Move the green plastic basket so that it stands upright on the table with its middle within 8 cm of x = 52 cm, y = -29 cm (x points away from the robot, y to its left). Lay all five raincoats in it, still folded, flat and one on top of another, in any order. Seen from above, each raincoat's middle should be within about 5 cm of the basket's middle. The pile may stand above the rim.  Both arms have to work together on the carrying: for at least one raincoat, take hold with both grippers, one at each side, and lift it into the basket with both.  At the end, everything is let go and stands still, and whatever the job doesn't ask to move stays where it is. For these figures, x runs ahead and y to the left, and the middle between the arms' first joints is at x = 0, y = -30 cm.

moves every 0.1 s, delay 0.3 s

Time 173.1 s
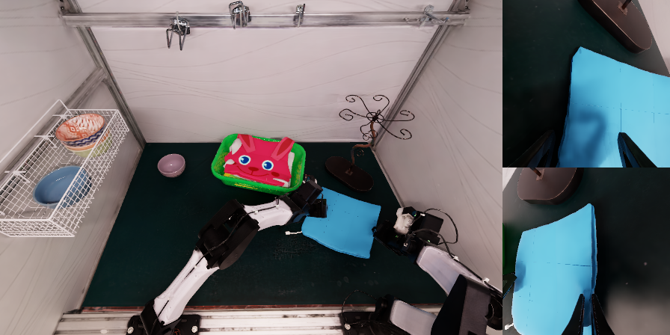C549 R608685335493576565577545455009 L564691363562567541578451462065

hold
hold
L498501496498500503460
L496502494496500504460
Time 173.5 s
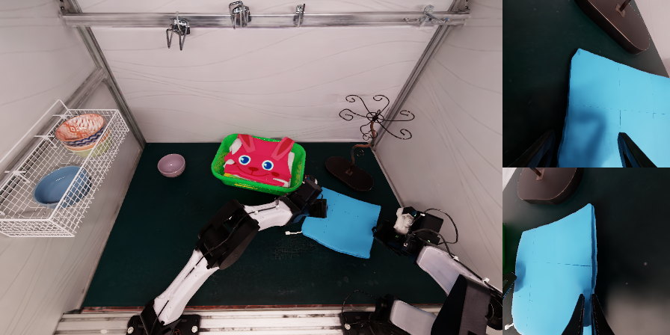C549 R608685335493576565577545455009 L564691363563566542578451461065

L496500493495500505460
L500496492496501503471
L499500491496501503474
R498500501 L499506490496501503476
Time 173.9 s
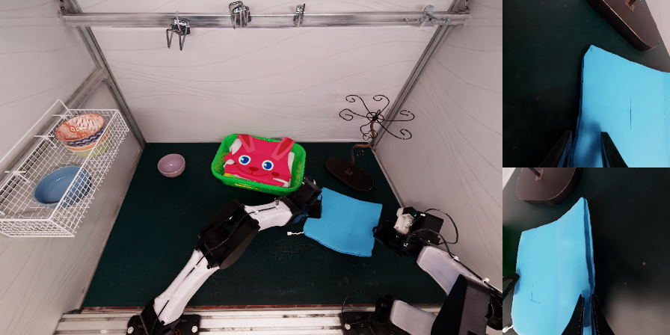C549 R608685335494576564577545454009 L562693363560568542580453463028

R498500501 L499507490496501503477
R498500501 L498508490496501504477
R498500501 L498508489496501504490
R498500501 L498507489496502504490
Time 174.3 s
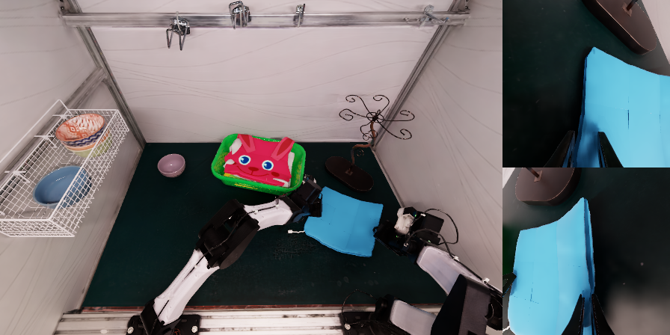C549 R608685335495576564577544454009 L563692364560568542580453463023

L498508489496502504490
L499508489496502504490
L498508489496501504490
L498508489496501504490
L498508489496502504490
R499496501 L497499490496502504490
R499493502501499500492 L495490491496501504490
R498486503 L492476493496501504490
R497480505500498500492 L490461495496500503490
R497480504 L491464495496500503479
R497473506 L488455498497500502481
R497465506500499499492 L487446500498499502483
R494453510 L485433504499499500484
R493445513501500497492 L483419508501498499484
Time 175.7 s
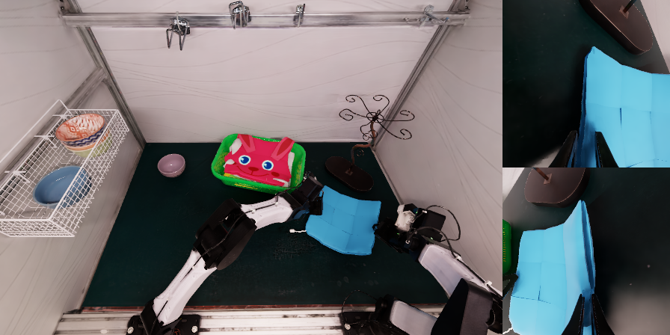C549 R607682336492576565577546456009 L562688363558570541581454464017

R499457510501502496492 L489424508503499496490
R500456511501503496492 L487417510504499495490
R497455511500503495492 L484414511504499495490
R500463510500504495492 L488424509504500495490
